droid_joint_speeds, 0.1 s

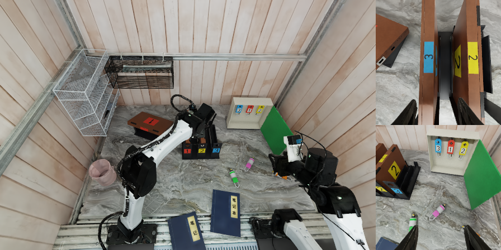R joints 2 33 49 -50 -4 -4, 218 -288 267, 82 10 -56, 13 -99 0, 59. L joints -40 114 106 -58 -22 -37, 401 44 187, 53 3 -85, 2 -100 -3, 51. Camera -106 90 878, 62 -3 -78, -4 -100 1

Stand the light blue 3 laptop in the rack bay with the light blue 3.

[0.00, 0.00, 0.00, 0.00, 0.00, 0.00, 0.36, 0.08, -0.05, -0.15, 0.10, 0.06, 0.05, 0.44]
